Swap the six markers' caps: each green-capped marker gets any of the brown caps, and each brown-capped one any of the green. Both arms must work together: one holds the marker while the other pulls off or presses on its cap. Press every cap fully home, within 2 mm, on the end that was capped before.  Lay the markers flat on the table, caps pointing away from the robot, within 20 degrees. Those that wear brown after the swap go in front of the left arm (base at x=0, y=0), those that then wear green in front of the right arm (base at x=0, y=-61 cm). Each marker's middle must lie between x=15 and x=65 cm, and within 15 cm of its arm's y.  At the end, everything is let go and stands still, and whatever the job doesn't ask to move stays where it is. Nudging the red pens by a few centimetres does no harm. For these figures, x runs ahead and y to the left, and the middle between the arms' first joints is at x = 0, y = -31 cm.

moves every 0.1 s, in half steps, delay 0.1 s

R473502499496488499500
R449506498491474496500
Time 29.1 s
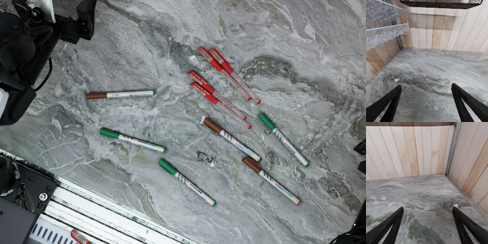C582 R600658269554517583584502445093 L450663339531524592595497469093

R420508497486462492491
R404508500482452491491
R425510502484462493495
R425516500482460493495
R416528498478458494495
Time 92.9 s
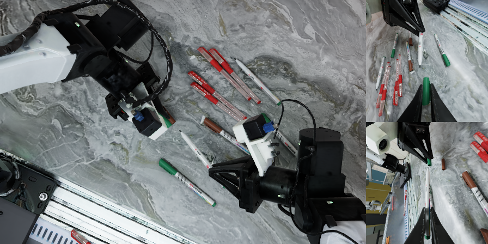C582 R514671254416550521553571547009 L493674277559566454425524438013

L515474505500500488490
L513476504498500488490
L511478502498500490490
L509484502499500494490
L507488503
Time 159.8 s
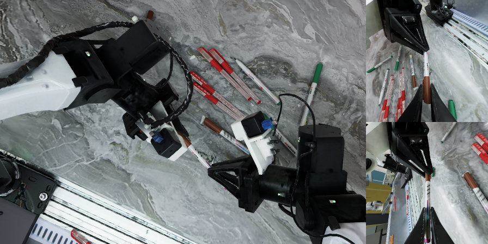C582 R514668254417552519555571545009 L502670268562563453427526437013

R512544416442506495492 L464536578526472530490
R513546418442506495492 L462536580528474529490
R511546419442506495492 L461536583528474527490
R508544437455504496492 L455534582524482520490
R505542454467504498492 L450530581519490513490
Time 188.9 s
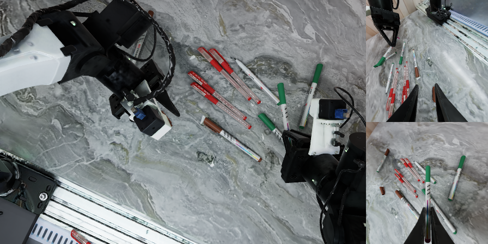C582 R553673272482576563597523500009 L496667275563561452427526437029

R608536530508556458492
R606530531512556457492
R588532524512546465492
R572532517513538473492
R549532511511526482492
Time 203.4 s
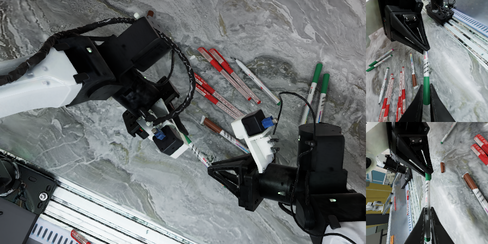C582 R514667255417552519555571544009 L502669269561564453427524436011

R508546427455504496492 L457528584526482517490
R506544444465502497492 L450526581520490508490
R504542458477502498492 L444528578515496503490
R501542471485500499492 L443530564508502500490
R494522499503498504492 L467512521496514491490
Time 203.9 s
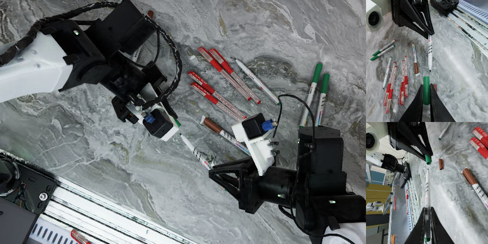C582 R514671251418555516556573539009 L495672281563567461430526433011

R493502528519498504492 L482500493487518486490
R495498525519498504492 L504504501478514494490
R494498513511498504492 L522514520474508505490
R496502503505498505492 L535534532469504518490
R495504497 L533544534464502527490
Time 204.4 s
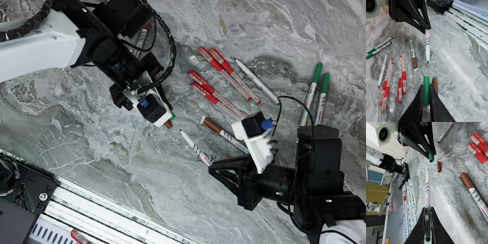C582 R514671256418553521556569546009 L497677283557565450425518437011

R495506495 L518546521472500522490
R495506493 L505544507478500514490
R497506493 L493542493485500509490
R497500494 L493542497489500504490
R497498496 L498532500492500502490
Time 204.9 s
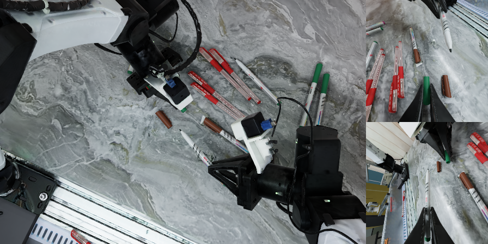C582 R514672255417552521555570546009 L499686286550565442423502436011

R497498496 L500520502
L503506504
L503500506
L501500504497500494517
L501500504497500494517
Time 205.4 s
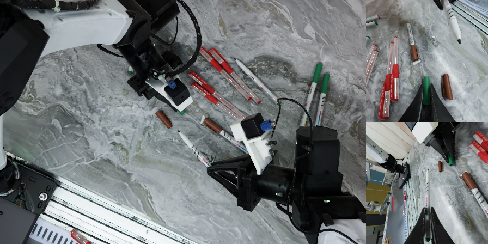C582 R514672255416551521554570546009 L499688286549565442423500436013

L501500504497500494514
hold
hold
hold
hold
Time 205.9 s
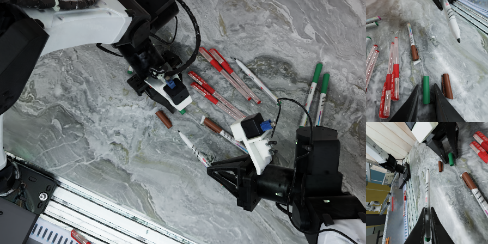C582 R514672255416551521554570546009 L499688286550564442423501436026

hold
L509474506507500493500
L512448512514500487500
L515434515517500484500
L517422515519500482500
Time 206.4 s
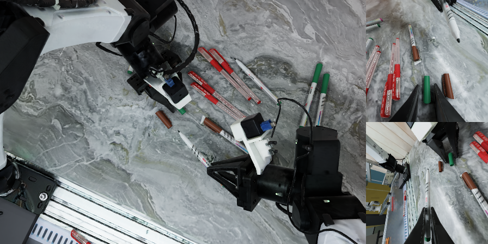C582 R514672255416551521554570546009 L499687286551563442423503436026

L495440495511502492506
L472464473500504502506
L452490452492506510509
L444506439489506514507
L446508443489506514500
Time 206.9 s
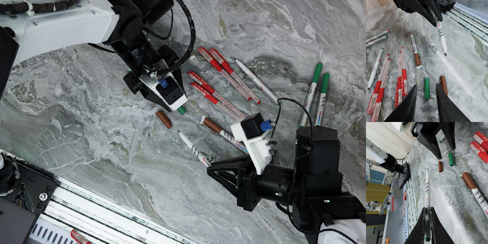C582 R514672255416551521554570546009 L497681283552563442422506437037

L464498462494504509500
L481502477499504504500
L491508483
L493514483
L495516487
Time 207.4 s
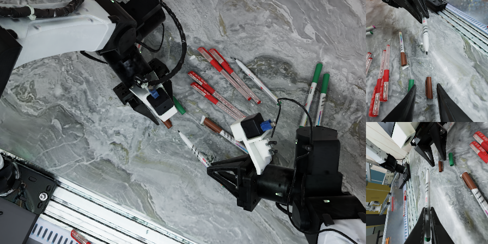C582 R514672255416551521554570546009 L493684280549563439421502438037

L496518489
L494522489
L493526487
L491528487497502507500
L493524487
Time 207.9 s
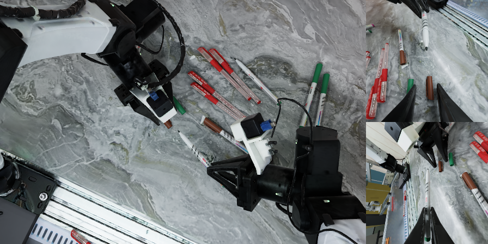C582 R514672255416551521554570546009 L493686280550563440421503438037

L493518487
L494510489
L493508487
L493508487
L493506487
